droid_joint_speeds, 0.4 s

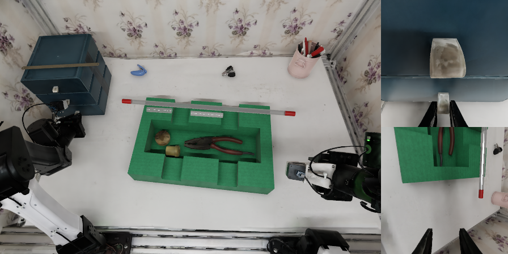R joints -4 46 57 -71 -12 -86, 183 -277 204, 51 20 -84, 86 -12 49, 32. L joints 28 116 39 50 24 11, 430 464 35, 92 5 -39, 6 -100 1, 13. Camera 5 -5 748, 47 5 -88, 2 -100 -4

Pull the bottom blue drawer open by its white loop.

[0.00, 0.00, 0.00, 0.00, 0.00, 0.00, 0.64, 0.17, -0.23, -0.41, 0.14, 0.15, 0.08, 0.90]
